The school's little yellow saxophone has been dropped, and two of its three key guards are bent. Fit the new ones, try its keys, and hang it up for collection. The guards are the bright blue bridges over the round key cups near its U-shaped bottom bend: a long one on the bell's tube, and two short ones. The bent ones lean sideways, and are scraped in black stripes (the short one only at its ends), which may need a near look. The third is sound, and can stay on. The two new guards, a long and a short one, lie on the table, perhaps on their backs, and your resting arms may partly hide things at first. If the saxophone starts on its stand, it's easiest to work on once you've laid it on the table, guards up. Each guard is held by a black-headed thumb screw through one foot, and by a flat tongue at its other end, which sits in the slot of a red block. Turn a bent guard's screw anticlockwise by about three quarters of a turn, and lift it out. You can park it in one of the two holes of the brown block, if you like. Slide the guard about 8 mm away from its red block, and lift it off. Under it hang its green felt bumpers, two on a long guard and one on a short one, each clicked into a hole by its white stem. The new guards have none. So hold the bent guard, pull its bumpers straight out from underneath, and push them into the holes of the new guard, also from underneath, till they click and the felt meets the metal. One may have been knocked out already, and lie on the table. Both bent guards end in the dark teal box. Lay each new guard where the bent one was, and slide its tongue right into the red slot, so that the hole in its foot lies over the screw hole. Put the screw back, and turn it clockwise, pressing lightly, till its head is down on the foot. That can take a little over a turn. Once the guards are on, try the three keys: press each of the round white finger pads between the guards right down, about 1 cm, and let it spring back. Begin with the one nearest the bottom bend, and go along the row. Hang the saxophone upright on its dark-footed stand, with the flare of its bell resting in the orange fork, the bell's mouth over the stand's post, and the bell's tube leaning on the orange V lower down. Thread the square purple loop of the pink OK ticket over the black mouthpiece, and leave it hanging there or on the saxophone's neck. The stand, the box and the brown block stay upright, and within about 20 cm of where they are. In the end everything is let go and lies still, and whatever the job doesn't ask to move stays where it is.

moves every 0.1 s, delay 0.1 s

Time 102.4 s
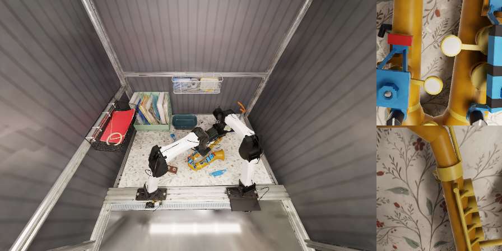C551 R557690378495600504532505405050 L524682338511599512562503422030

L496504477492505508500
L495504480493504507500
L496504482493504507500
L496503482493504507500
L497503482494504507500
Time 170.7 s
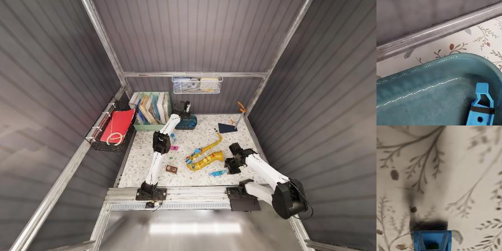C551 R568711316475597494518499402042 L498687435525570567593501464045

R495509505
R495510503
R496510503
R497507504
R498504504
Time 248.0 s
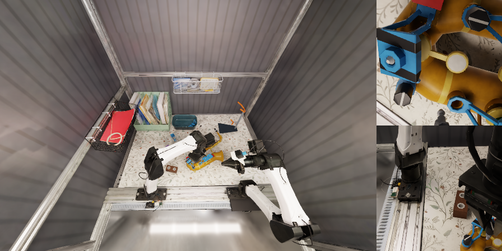C551 R545650305404528500501502600000 L514685326499600500567501574014

L513502499501493498490
L510503499501495498490
L508506499501496498490
L508508499501497499490
L507510498
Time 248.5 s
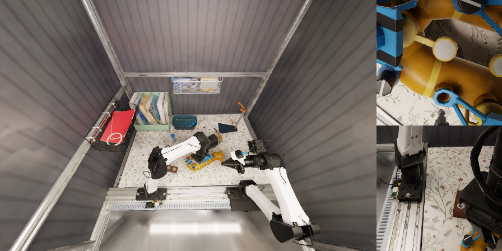C551 R545650305404528500501502600000 L518687326500600500563500578014

L506510498
L505510498
L505508498500497499490
L504505498
L503503498
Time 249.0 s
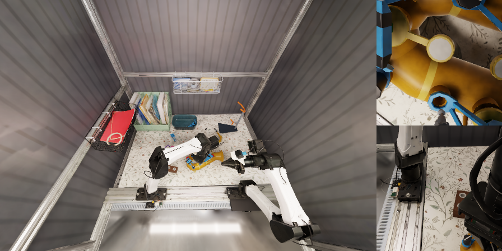C551 R545650305404528500501502600000 L520690326500600500562500579014

L502502498
L502502497
L501501497
L501501497
L501500498
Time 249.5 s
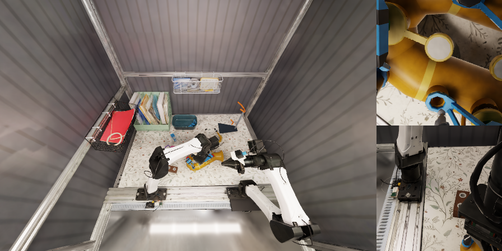C551 R545650305404528500501502600000 L520690326501600500561499579014

hold
hold
hold
L500501499
L500503499
L500505499
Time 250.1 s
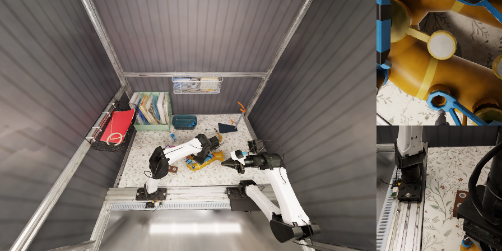C551 R545650305404528500501502600000 L520691326501600500560500580014

L500504499
hold
hold
hold
hold
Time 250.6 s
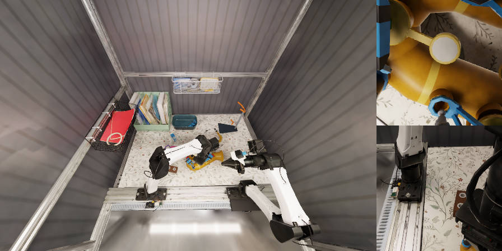C551 R545650305404528500501502600000 L520693325500600500560500580014

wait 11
L500501500
L500504500
L500507500
L501508501
L502508501
L503506501
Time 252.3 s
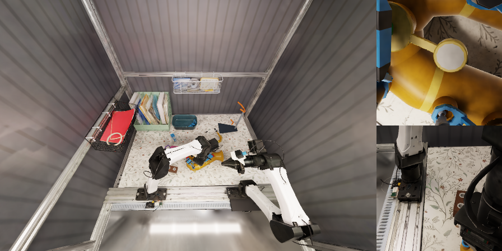C551 R545650305404528500501502600000 L520695325500600500560500580014

L502507501
L501507501
L501508501
L501508501
L501506501
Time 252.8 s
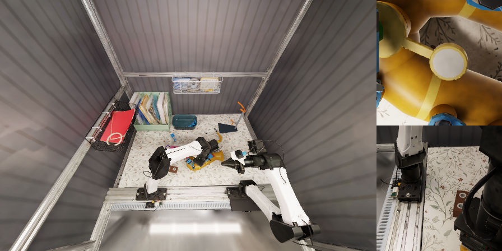C551 R545650305404528500501502600000 L520698325501600500560500580014

L500504501
L500504501
L500504501
L500504501
L500504501
L500504501
L500504501
L500504501
L500504501
L501504501500523501490
L500505501500546501490
L500505501500565501490
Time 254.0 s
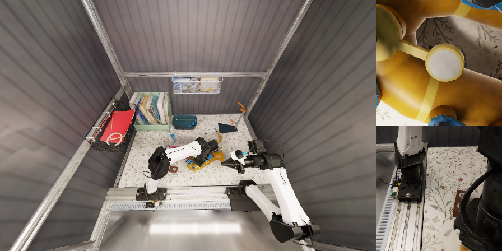C551 R545650305404528500501502600000 L520698325501600501567499574014

L500505500500574501490
L501506500500579501490
L501506500500581502490
L500506500500583502490
L500507500500583502490
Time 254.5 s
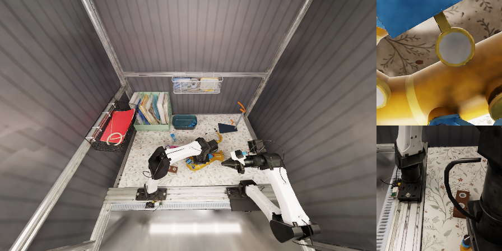C551 R545650305404528500501502600000 L520698326501600501600499496014

L500508501500584502490
L500509501500584502490
L500509501500584502490
L500509501500584502490
L500509501500584502490
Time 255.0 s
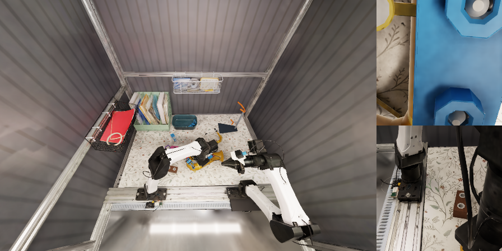C551 R545650305404528500501502600000 L520699326501600502551501414014

L500510500500584502490
L501510500500584502490
L500510500500584502490
L500510501500584502490
L500510501500584502490
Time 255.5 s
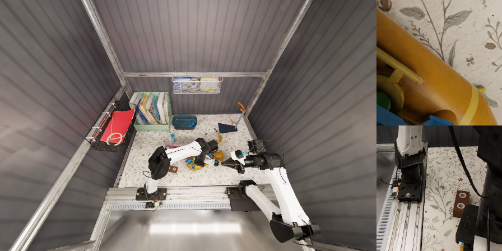C551 R545650305404528500501502600000 L521699326502600502456502410014

L500510501500584503490
L500510501500584503490
L500510501500561503490
L500510501500539502490
L500510501499520502490
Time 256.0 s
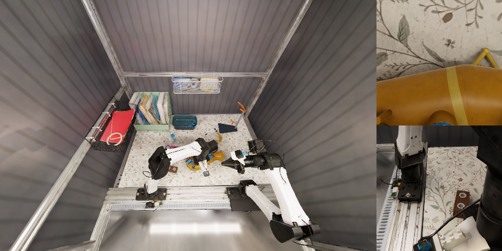C551 R545650305404528500501502600000 L521700326502600501402502478014

L500510501499511502490
L500500500500500500490
L500500500500500500490
hold
hold
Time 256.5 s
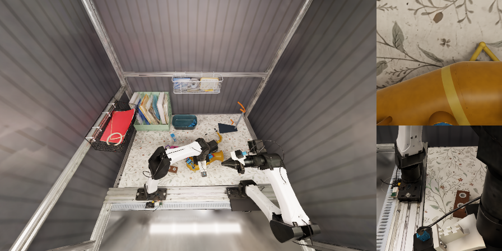C551 R545650305404528500501502600000 L521700326502600501401502489014

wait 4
L500499500500500500514
L500498500500500500512
L500498500500491500510
L500497500499482500500
L500497500499462500500
L500497500498446499500
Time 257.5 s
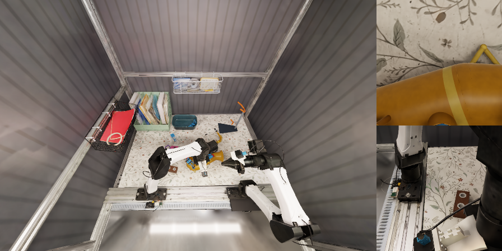C551 R545650305404528500501502600000 L521700326502600501402502480025

L500497500498434499500
L500497500498428499500
L501497500498425499500
L501497500498424499500
L501497501498423499500
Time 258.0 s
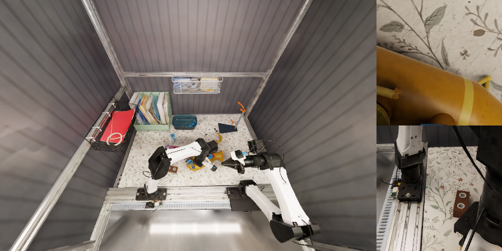C551 R545650305404528500501502600000 L521700326502600501443502418025

L500497501498423499500
L500497501498422499500
L500497500498422499500
L500496500498422499500
L501496500498422499500
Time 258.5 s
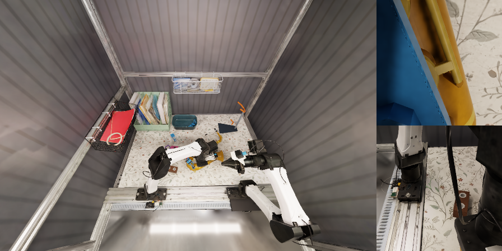C551 R545650305404528500501502600000 L520700326502600501530501405025

L501496501499443499500
L500496501499464499500
L500496501500481499500
L500496501500490499500
L501495501500494499500
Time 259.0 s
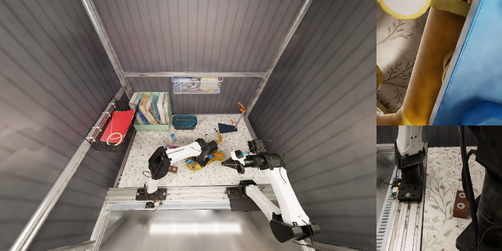C551 R545650305404528500501502600000 L520701325501600501575500434025

L501494501500496499500
L502494501
L502494501
L502495501
L502495501
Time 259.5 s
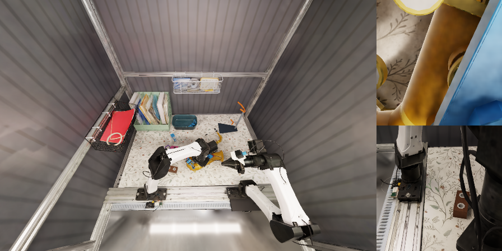C551 R545650305404528500501502600000 L520700325501600501578499438025

L501497500
L500498500
hold
hold
L500499500501501499474
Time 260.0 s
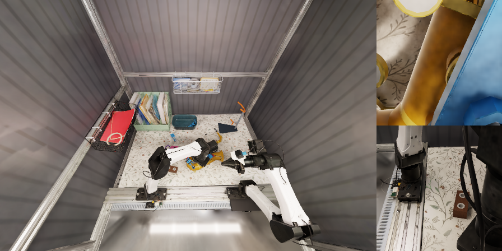C551 R545650305404528500501502600000 L520700325501600501578499438025

L500500500501501499474
L500501500501501499486
L500501501501501500486
L500501501501500500486
L500505501
L500507502
L500509501501521500490
L500511501502542500490
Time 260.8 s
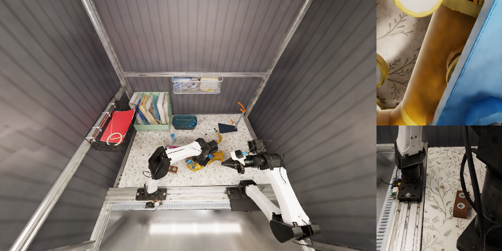C551 R545650305404528500501502600000 L520700325502600500577499437014

L500511501502559500490
L501512501502568500490
L501512501502572501490
L501513501502574501490
L501515501502575501490
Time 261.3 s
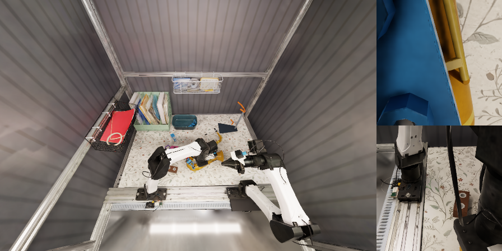C551 R545650305404528500501502600000 L520700326502600501521500402014

L501516501502576501490
L502516500502576501490
L502516500502577501490
L502516500501573501490
L501516500501569501490
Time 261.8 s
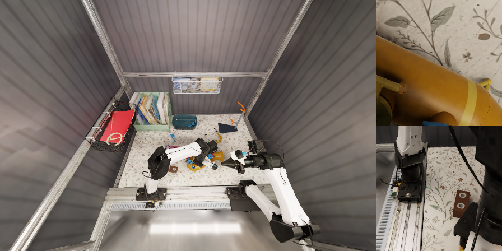C551 R545650305404528500501502600000 L521700326503600502437503422014

L501515500501549501490
L501515499500531501490
L501515499500516501490
L501515499499509502490
L500500500500500500490
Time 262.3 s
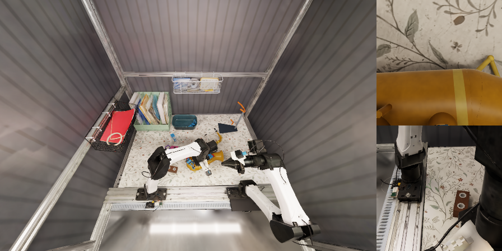C551 R545650305404528500501502600000 L521700326504600502409504459014

L500500500500500500490
hold
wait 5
L500500500500500500514
L500500500500500500514
L500500500500500500512
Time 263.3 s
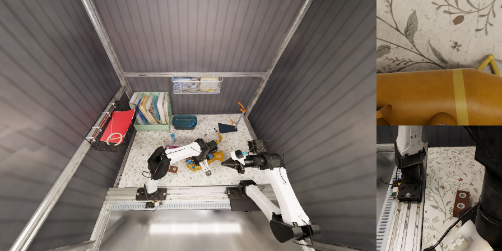C551 R545650305404528500501502600000 L521700326503600502409504460021

hold
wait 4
L500493500
L500485500
L500470500
L499457500
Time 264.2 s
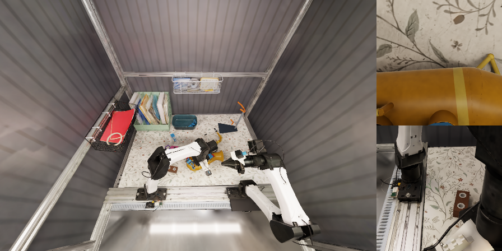C551 R545650305404528500501502600000 L522699326504600502409505460026

L496466498
L491481495498500504500
L488496492497500506500
L489499493497500505500
L493499495498500503500
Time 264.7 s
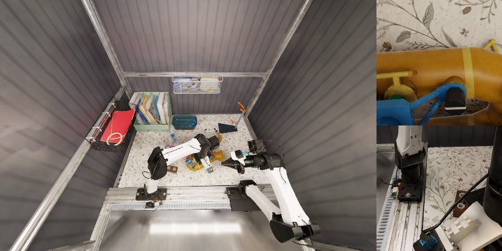C551 R545650305404528500501502600000 L523689327506600503409507460026

L495498496
L496498497
L498498498
hold
hold
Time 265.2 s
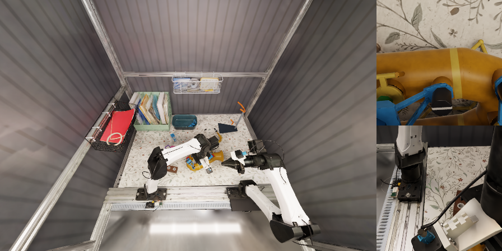C551 R545650305404528500501502600000 L521689326503600501408503460026

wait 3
L492498493500497500500
L484496488499494501500
L478496485499492502500
L479495485499492502500
L483498488499493502500
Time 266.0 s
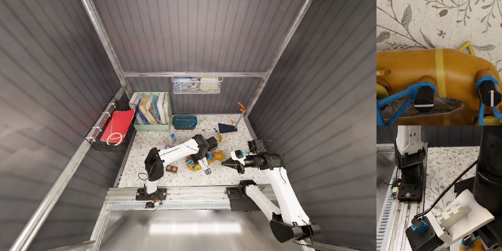C551 R545650305404528500501502600000 L517687324503600501410503456026

L485504490499494502500
L486507492499495502500
L488508493499496502500
L491507494500496501500
L493507495500496500500
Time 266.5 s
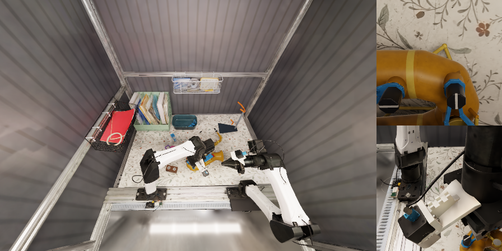C551 R545650305404528500501502600000 L512688320500600500412500452026

L493507495500496500500
L495506497500497500500
L497504498
L499503499
L499503499
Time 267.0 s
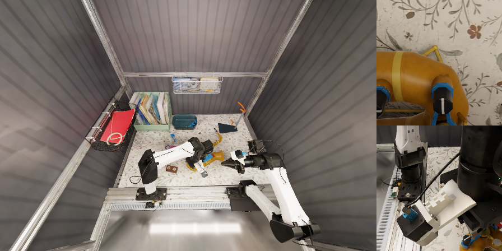C551 R545650305404528500501502600000 L510689319499600499414499450026

L499503499
L499503499
L499502499
hold
hold
hold
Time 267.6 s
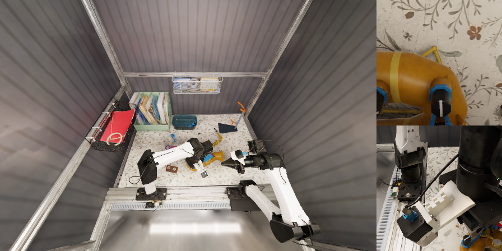C551 R545650305404528500501502600000 L510690319500600499414499448027

hold
hold
L500507500
L500514500501500500500
L500519500
L502518502
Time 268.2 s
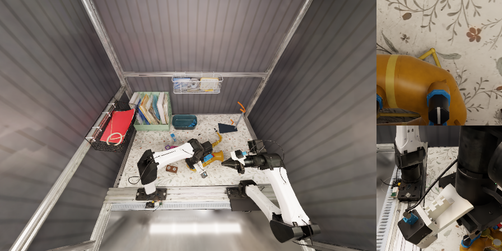C551 R545650305404528500501502600000 L509693318499600499414498448027

L504512503
L505510504
L504509504
L502509503
L502510503
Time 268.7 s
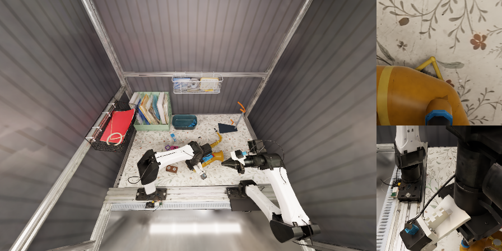C551 R545650305404528500501502600000 L509698318500600500414500448027

L501510502
L501511503
L501509503
L501506503
L501504502
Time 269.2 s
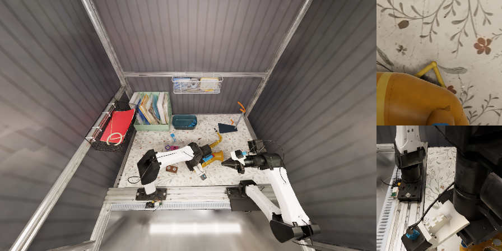C551 R545650305404528500501502600000 L510700319501600500414501448027

L500503502
L500504502
L499503502
L499503502
L499503501
L499503501
L499503501
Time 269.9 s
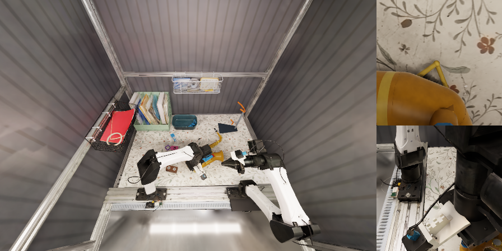C551 R545650305404528500501502600000 L510700319501600501414501448027

L500503500
L500503500
hold
hold
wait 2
L500500501500500499473
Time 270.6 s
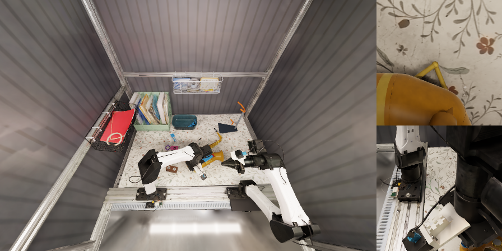C551 R545650305404528500501502600000 L510701319500600500414500448027

L500500501500500499473
L500500500500500499486
L501499499500500499486
L500500499500500499486
L500500500
hold
L501499499499478499490
L501499499499455499490
L501499499499437499490
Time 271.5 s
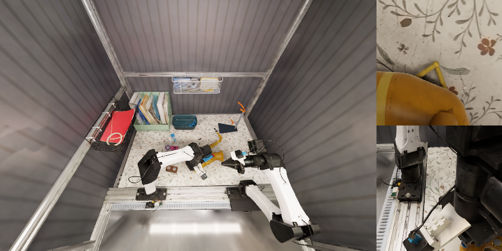C551 R545650305404528500501502600000 L510701319500600501419501442014

L501499499499427499490
L501498499499422499490
L501498499499419499490
L501499498499417499490
L501498498498416499490
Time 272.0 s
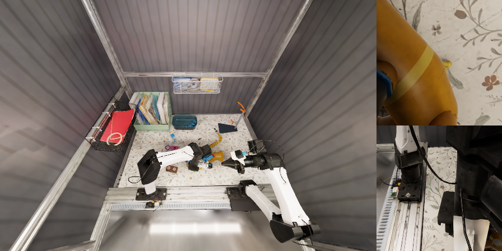C551 R545650305404528500501502600000 L509701319500600501490501401014

L501498499498416499490
L500499499498416499490
L501499498498417499490
L501499498498416499490
L501499498498416499490
